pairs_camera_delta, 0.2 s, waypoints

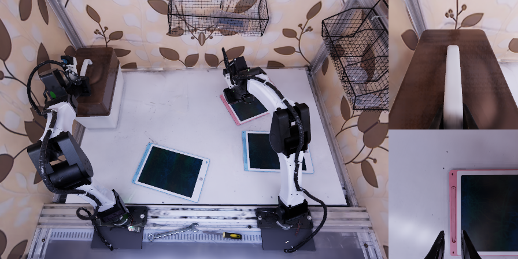R 166 -136 1020, -12 17 98, 93 -33 17, 17. L -436 -196 906, 0 -54 84, 100 -3 -1, 18. Camera 917, -2 -49 -87

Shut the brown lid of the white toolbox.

R: position x=+0 y=+0 z=+0 rotation rx=-0.1 ry=+0.0 rz=+0.0 grip=-1 | L: position x=+14 y=+2 z=+3 rotation rx=-0.6 ry=+2.5 rz=+2.2 grip=-18
